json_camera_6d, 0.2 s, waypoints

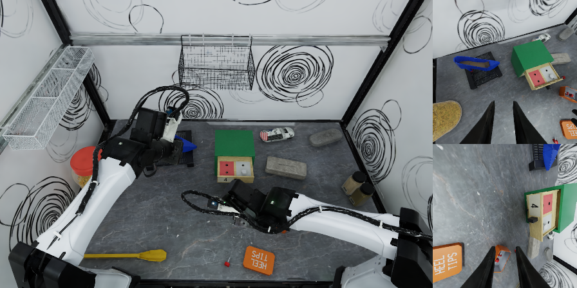R 77 193 766, -17 14 98, 18 -97 17, 34. L -125 9 745, 23 -4 97, 94 26 -22, 30. Camera 861, 1 -64 -76
{"right": {"position": [0.077, 0.193, 0.766], "rotation": [-0.970, -0.203, -0.137, 0.179, -0.969, 0.170], "gripper": 0.034}, "left": {"position": [-0.125, 0.009, 0.745], "rotation": [0.246, -0.964, -0.104, 0.940, 0.263, -0.216], "gripper": 0.030}}

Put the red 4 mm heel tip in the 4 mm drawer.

{"right": {"position": [0.067, 0.234, 0.743], "rotation": [-0.945, 0.206, -0.255, -0.279, -0.914, 0.295], "gripper": 0.034}, "left": {"position": [-0.125, 0.009, 0.745], "rotation": [0.246, -0.964, -0.102, 0.940, 0.263, -0.216], "gripper": 0.030}}
